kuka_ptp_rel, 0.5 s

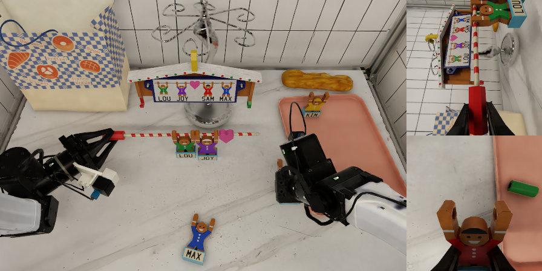R joints 25 80 44 -27 13 21, 298 -208 70, 49 -2 -87, 0 -100 2, 35. L joints 7 102 25 77 54 87, 374 207 154, 67 -74 0, -4 -4 -100, 20. Camera 4 5 714, 56 -1 -83, -1 -100 1

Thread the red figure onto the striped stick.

R: PTP_REL {A1 2.76, A2 -1.95, A3 -13.07, A4 29.73, A5 8.34, A6 -5.48}
R: GRIP(0.0)
L: GRIP(0.0)
